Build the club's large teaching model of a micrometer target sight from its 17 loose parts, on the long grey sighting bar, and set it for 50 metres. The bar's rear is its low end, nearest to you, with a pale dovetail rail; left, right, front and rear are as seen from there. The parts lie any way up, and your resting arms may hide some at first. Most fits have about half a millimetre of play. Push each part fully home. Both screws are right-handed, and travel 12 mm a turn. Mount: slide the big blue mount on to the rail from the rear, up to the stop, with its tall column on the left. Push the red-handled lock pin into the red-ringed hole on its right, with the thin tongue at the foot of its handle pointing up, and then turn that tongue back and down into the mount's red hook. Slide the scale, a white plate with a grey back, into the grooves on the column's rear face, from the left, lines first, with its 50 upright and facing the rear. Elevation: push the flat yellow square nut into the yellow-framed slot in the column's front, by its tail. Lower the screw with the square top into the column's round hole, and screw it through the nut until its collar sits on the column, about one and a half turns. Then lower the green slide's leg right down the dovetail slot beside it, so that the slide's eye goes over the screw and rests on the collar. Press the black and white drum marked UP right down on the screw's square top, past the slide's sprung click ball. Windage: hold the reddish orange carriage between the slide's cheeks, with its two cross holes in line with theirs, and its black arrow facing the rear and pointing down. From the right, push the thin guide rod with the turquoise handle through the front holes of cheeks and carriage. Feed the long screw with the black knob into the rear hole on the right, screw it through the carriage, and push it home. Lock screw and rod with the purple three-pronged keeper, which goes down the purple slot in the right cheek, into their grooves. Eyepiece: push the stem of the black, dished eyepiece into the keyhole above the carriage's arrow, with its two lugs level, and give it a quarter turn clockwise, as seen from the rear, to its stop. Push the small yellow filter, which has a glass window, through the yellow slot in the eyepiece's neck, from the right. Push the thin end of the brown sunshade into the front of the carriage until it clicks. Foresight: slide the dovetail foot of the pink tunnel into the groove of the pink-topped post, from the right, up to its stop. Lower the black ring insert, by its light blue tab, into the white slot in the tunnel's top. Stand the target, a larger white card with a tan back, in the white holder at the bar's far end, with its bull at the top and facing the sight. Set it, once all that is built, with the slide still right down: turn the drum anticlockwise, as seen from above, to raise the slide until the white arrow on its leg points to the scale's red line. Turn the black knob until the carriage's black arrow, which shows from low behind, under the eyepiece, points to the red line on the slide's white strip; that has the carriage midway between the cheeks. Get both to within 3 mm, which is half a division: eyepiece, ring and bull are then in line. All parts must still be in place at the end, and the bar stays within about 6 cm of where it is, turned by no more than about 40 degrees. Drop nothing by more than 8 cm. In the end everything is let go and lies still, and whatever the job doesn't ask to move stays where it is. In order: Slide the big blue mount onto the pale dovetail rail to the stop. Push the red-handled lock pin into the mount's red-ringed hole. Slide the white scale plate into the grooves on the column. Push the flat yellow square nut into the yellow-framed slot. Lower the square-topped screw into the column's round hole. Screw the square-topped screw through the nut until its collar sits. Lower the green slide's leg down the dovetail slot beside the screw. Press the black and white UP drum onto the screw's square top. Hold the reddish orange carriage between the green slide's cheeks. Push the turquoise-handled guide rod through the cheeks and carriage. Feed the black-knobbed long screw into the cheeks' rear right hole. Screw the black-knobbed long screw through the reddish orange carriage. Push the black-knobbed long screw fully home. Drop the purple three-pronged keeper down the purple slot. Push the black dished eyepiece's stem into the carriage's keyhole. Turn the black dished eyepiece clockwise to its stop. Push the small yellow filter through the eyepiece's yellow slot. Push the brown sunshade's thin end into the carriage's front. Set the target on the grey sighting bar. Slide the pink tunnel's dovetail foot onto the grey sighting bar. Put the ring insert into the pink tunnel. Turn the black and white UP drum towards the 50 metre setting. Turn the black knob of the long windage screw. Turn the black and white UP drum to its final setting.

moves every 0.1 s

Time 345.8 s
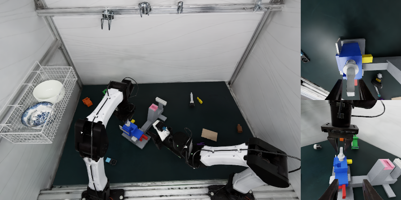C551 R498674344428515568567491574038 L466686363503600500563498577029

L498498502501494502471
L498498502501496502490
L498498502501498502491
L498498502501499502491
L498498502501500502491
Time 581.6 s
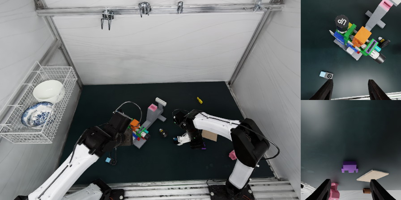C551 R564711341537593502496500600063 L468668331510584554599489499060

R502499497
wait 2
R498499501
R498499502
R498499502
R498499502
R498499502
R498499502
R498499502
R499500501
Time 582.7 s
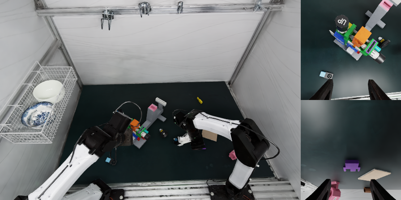C551 R565710340537593501496501600063 L468668331510584554599489499060

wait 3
R501505501
R502509501
R504513501
R505516500
R506518500
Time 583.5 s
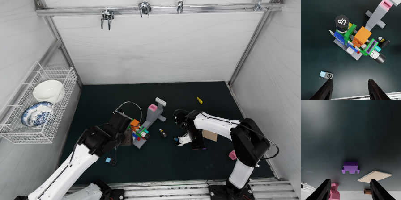C551 R566712341537593501496501600063 L468668331510584554599489499060

R505518501
R503515500
R503513500
R503513500
R504513499
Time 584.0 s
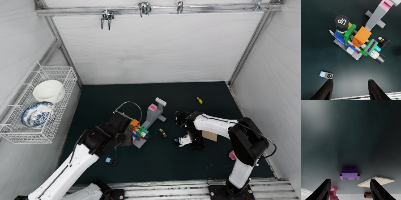C551 R567716341536593501496501600063 L468668331510584554599489499060

R505514499
R505514499
R505512499
R503509499
R502507499
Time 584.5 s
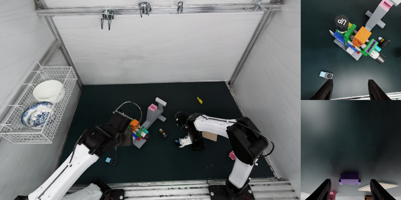C551 R568719341536593501496501600063 L468668331510584554599489499060

R502506499
R503506498
R503506498
R503504498
R502502499
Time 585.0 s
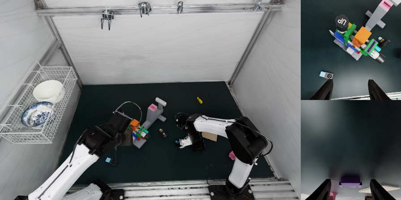C551 R568720341537593500496501600063 L468668331510584554599489499060

R501501500
hold
R500500500501499499460
R500500500501500499460
R500500500500500500470
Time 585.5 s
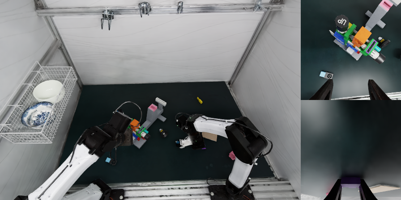C551 R569720341537593501496500600027 L468668331510584554599489499060

R499499500500500500488
R499500499500500500489
R499500499500500500489
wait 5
R498488500 L495498503501500503500
R497476500 L489497506503499506500
R490463503504501503490 L481494509506498511500
R483454507508501506490 L475490512508498515500
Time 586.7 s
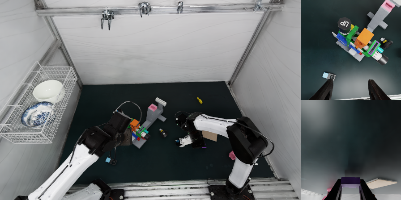C551 R568716342537593502496500600027 L466667332506583556600493499060

R484459506509501507490 L477490510507498514500
R477465508512503510490 L474487510508497516500
R471471511514505513490 L470483511509497518500
R463472515517506516490 L467480511509496520500
R456469521520507520490 L465479510509496521500
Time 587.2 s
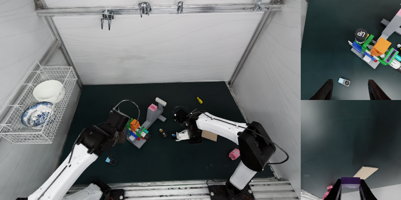C551 R561706345530595512499487599027 L458664335491578562600510502060

R453467523522508524490 L470481508507497519500
R451466524522508526490 L475485505506497516500
R449464522521508527490 L483488503504498511500
R447462522520508528490 L488491502503499507500
R445459521520508529490 L492493501502499505500
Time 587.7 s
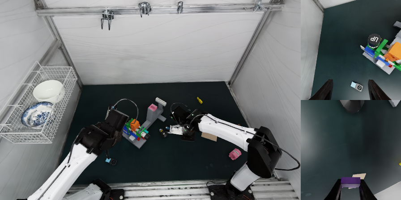C551 R546698350509594532514467594027 L452661337478572566597526504060

R446456520519507530490 L493493500502499503500
R458462517515505525490 L494494500502499502500
R457460516515505526490 L495494500
R454457515515505528490 L496495500
R459460512513504524490 L497496500
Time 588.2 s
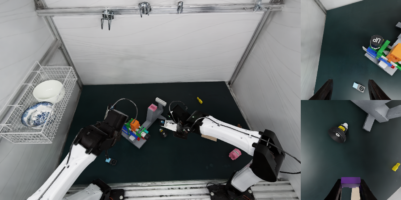C551 R534691353491590543527460588027 L450659337476571566596527505060

R456456512513504527490 L498498500
R454452512514504530490
R448447511515504534490
R444443509515503536490
R444444507513503537490
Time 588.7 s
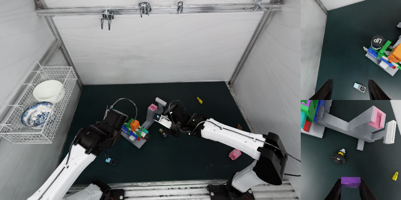C551 R522683354474581552540460582027 L450659337476571567596528505060

R445447505512503537490
R447449503510502538490
R448449500509502538490
R451451499508501537490
R452452498508501537490
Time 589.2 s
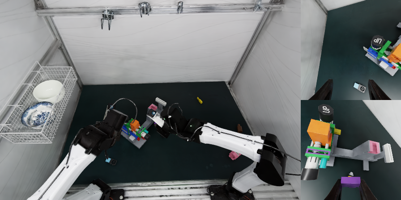C551 R505675353451564559555471578027 L450659337476571567596528505060

R457457497506500535490
R460461497505499532490
R464465497505499530490
R466469496504498527490
R468478495503498525490
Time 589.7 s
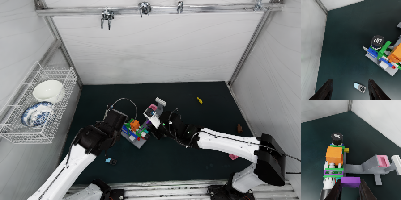C551 R496671351437550560562485577027 L450659337476571567596528505060

R469482495503498523490
R472486495502498521490
R475487496502498519490
R478484497503498518490
R482481498503498517490
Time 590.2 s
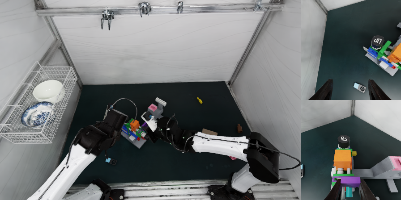C551 R490676349432544559563494578027 L450659337476571567596528505060

R484481498503498515490
R485482498504498513490
R486484498504498512490
R487487498503498510490
R488488498503498510490
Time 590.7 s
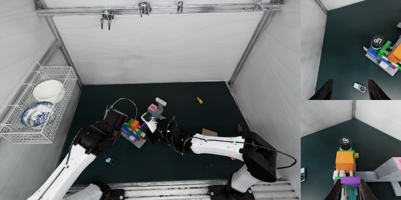C551 R489677349430541559563497577027 L450659337476571567596528505060

R489489498502498509490
R490488497502498508490
R490488497502497507490
R491488497502497507490
R491488497502497506490
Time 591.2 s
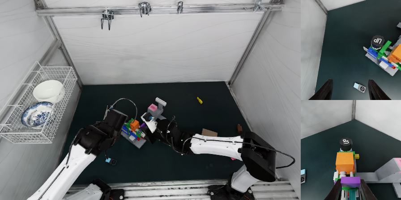C551 R488677350429539559563498577027 L450659337476571567596528505060

R491488497502498506490
R492488497502498506490
R493489498502499506490
R496490500502499504490
R498493501501500503490
